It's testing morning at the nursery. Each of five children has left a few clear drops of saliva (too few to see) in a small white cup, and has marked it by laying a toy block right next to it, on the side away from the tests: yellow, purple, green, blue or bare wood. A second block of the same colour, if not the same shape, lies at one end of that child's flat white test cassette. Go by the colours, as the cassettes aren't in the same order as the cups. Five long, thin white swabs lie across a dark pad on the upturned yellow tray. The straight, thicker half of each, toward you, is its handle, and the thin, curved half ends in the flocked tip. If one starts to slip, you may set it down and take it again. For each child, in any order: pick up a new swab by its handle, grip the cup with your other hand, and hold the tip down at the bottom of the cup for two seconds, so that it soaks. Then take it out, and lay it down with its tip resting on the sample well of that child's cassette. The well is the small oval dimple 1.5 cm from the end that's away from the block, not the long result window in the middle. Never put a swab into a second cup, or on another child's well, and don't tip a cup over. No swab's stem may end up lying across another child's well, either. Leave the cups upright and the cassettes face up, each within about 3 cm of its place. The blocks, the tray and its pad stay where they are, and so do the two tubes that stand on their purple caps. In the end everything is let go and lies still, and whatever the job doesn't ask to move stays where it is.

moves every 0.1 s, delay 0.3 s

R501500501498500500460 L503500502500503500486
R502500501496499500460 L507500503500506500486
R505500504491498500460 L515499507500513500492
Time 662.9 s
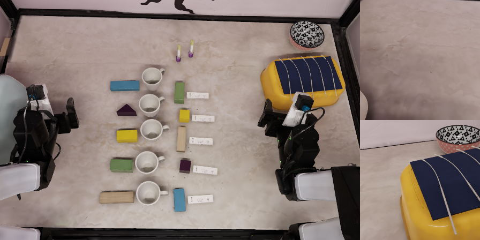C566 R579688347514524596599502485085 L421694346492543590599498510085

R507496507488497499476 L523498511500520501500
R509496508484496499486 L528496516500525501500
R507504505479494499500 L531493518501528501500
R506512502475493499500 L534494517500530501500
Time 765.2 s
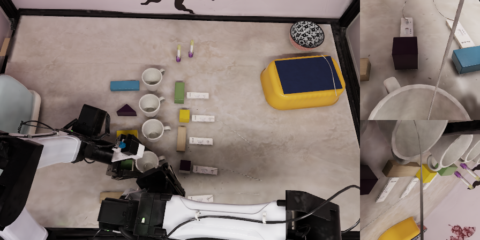C566 R497678300509564576443440557001 L483704302587546483483497402059

R520458503500501501500
R524461506499502502500
R530468515497505507500
R534473523496508513500
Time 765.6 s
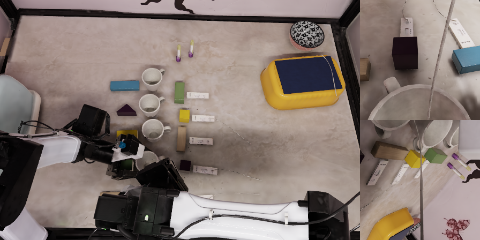C566 R498667300509564576444440557001 L483704302587546483483497402059

R538484528494510518500
R537495529493510520500
R522500519495506516500
R517503519495506518500 L500499500500500500514
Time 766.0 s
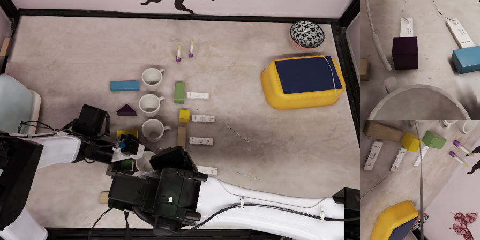C566 R509658306509568572455438564001 L483704302587546483483497402059

R516504522495507521500 L499499500500500500512
R513503517496505518500 L499499501500500501508
R516502520497506520500 L494498502
R514505521496506523500 L490496503
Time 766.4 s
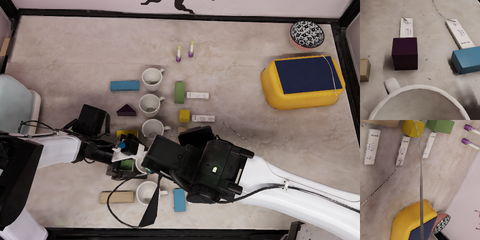C566 R517660312507574567469438572001 L483704302588545483482497402067

R519513525494509525500 L483494503
R521515528495511527500 L478492502
R506507518498505522500 L483495499
R503508517499504522500 L482494496
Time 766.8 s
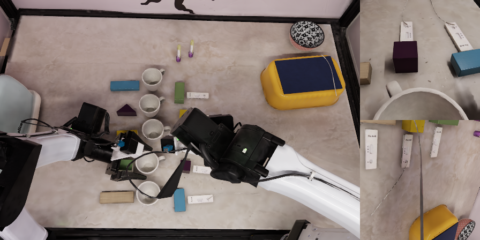C566 R526664319502579561487440579001 L482702303588545483482497402071

R504508521499505524500 L481493496
R512514525497509527500 L477491497
R514515528497510528500 L477491495499500501500
R508513527498509529500 L482494485498499501500
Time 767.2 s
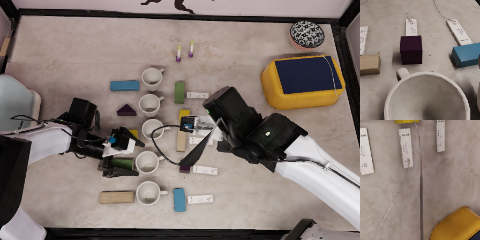C566 R533672326492584554509447584001 L477700305588545484483499402071

R504513527498509530500 L487496478497497501500
R503515527497510530500 L493498470498495501500
R503518527496510529500 L496502466497493501500
R502518526496510529500 L498504468496491501500
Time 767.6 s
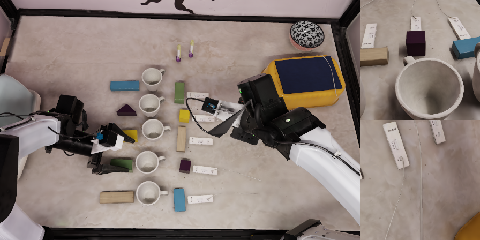C566 R542679333483585551531456584001 L472697306588545486484500401071

R501516525497510528500 L500504473497490501500
R497507518500507522500 L500505484497492501500
R495505516500506521500 L501505485497492502500
R495503516500506519500 L500506487497492502500
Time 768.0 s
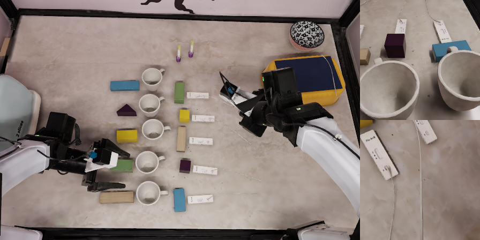C566 R547688341469583547553474581001 L470695294589545493492501400071

R498505516499507518500 L499507483497492503500
R499504511500506514500 L499508490497494503500
R497500508501504512500 L498510493496494504500
R497498507502503510500 L498511494496494505500
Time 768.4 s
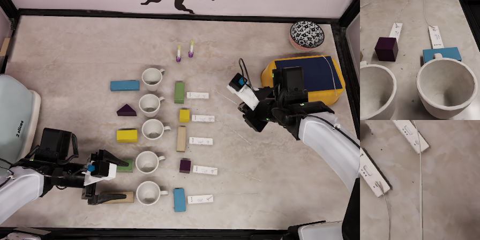C566 R547692345460579547561485578001 L471694288590543497497500400071

R498499507501503509500 L497512491497494505500
R499500506501503508500 L498511492498494505500
R499500505501503508500 L497512493497494505500
R499499504502502507500 L497512494497494505500
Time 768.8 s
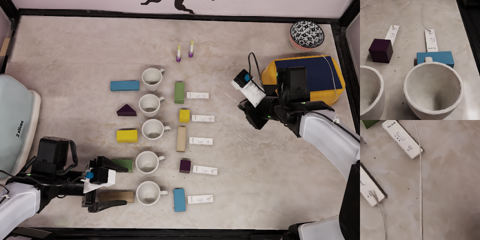C566 R548693347456576547566492575001 L471694285591542500500499400071

R499498503502501506500 L497511495497494505500
R498498502502501504500 L497511497498495505500
R498498501502501504500 L497511500498495505500
R498498501502501503500 L497512502498496505500
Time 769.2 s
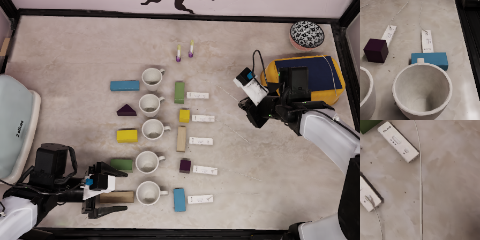C566 R548694348454575548568495574001 L472694282591542502503499400071

R498498501502501503500 L497513501498496505500
R499498501501500503500 L497512501499497505500
R499497501 L496512501499497505500
R500497501 L497509502499497504500
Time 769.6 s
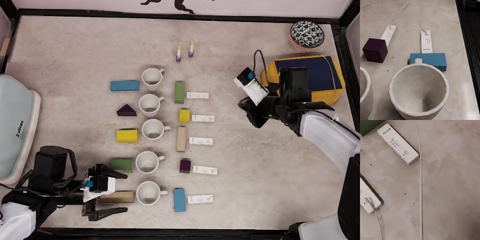C566 R548694349453574548568496573001 L472694281591542503504498400071

L498506502499498503500
L499504501
L499502500
hold
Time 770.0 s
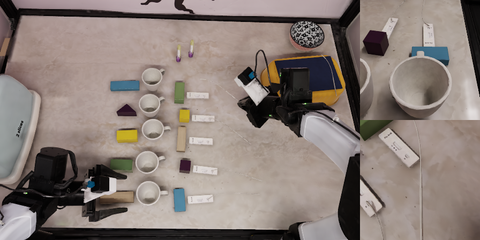C566 R547694349451572549568497573001 L471696281589545505507498400071

hold
hold
R502506498
R503513496
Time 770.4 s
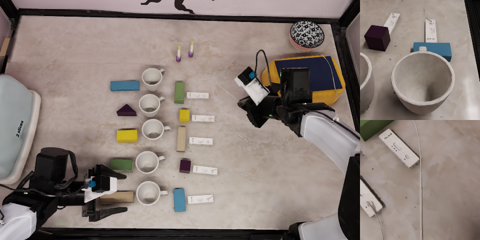C566 R547694349451572549568497573001 L471697281589546506508497400071

R506523494
R506528495
R505525497
R504522499
R503516502504498499500
R502515502504498499500
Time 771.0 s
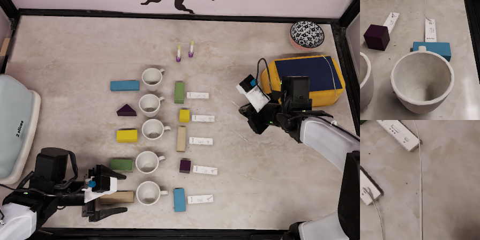C566 R550702345452574547570500572001 L471697281589546505508497400071

R502514502503498499500
R501511501502498499500
R501510502
R500510502
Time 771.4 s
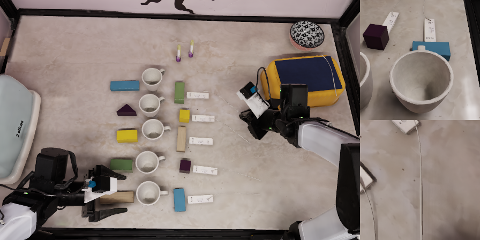C566 R551706345452573548569499572001 L471697281588546505507497400071

R500512501
R500512500
R500509500
R499507500
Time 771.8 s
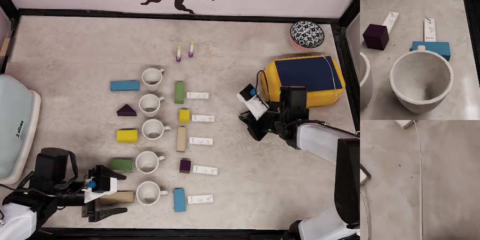C566 R551709345452573549569498572001 L471697281588546505507497400071

R499505501
R499504500
R499505499
R499505499
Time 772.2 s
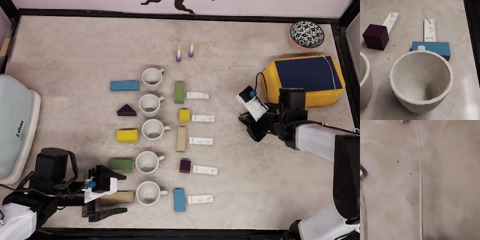C566 R551710345452572549569497572001 L471697281589546505507497400071

R499504499
R499503499
hold
hold
